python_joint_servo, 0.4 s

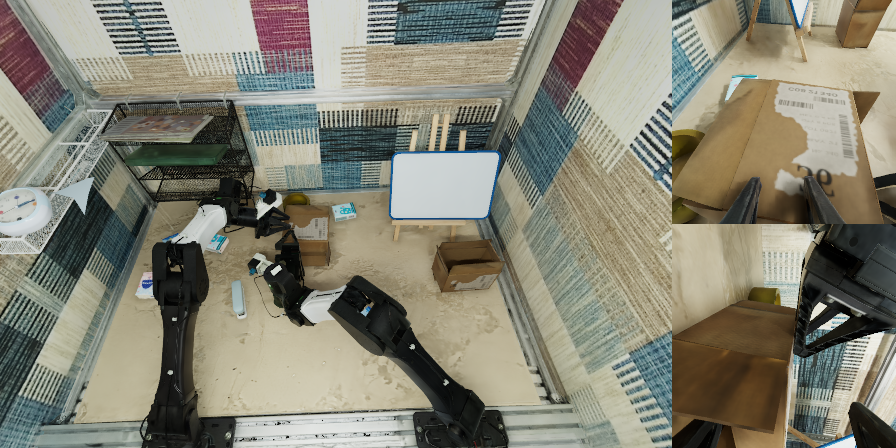R joints 54 142 89 44 55 -83, 462 88 84, 99 -3 -11, 11 2 99, 93. L joints -5 144 124 -42 64 62, 542 112 94, 13 -91 -40, -99 -13 -1, 29. Camera -108 -48 901, 62 1 -79, -2 -100 -3
right.servo_j([0.936, 2.471, 1.546, 0.764, 0.959, -1.455])
right.gripper.move(0.093)
left.servo_j([-0.080, 2.521, 2.169, -0.741, 1.110, 1.086])
left.gripper.move(0.029)

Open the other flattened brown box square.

right.servo_j([0.965, 2.349, 1.505, 0.698, 0.995, -1.457])
left.servo_j([-0.070, 2.531, 2.180, -0.773, 1.111, 1.105])
